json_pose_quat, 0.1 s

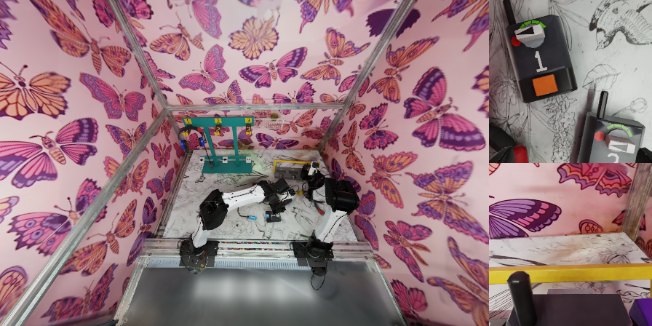R 477 -385 93, 98 -13 -16, -13 -99 1, 64. L 217 -134 95, 12 -39 -91, -96 -28 -1, 84. Camera -107 35 872, 63 3 -78, 2 -100 -2
{"right": {"position": [0.477, -0.385, 0.093], "rotation": [0.048, 0.759, -0.048, 0.648], "gripper": 0.064}, "left": {"position": [0.217, -0.134, 0.095], "rotation": [0.122, 0.783, -0.587, 0.167], "gripper": 0.084}}

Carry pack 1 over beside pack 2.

{"right": {"position": [0.476, -0.384, 0.114], "rotation": [0.050, 0.748, -0.046, 0.660], "gripper": 0.049}, "left": {"position": [0.188, -0.111, 0.092], "rotation": [0.141, 0.731, -0.648, 0.160], "gripper": 0.086}}
